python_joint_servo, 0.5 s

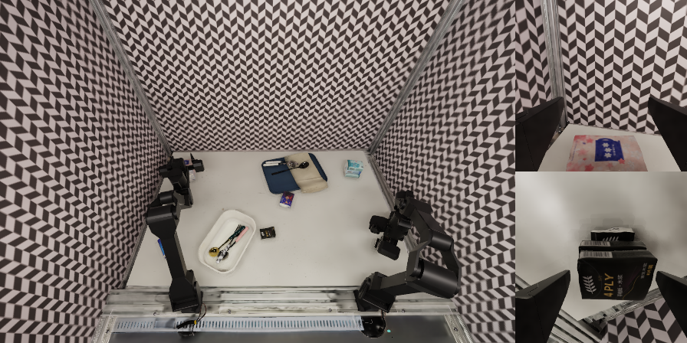R joints -28 84 51 -58 10 -82, 185 -436 59, -10 -14 -98, 81 -58 0, 81. L joints 12 125 62 67 0 0, 563 422 160, 98 21 7, 21 -98 0, 79. Camera -110 67 878, 63 0 -78, -1 -100 -1
right.servo_j([-0.483, 1.473, 0.891, -1.015, 0.174, -1.431])
right.gripper.move(0.081)
left.servo_j([0.203, 2.186, 1.077, 1.175, -0.007, 0.003])
left.gripper.move(0.079)

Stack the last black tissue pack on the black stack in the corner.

right.servo_j([-0.485, 1.438, 0.982, -1.140, 0.169, -1.432])
right.gripper.move(0.075)
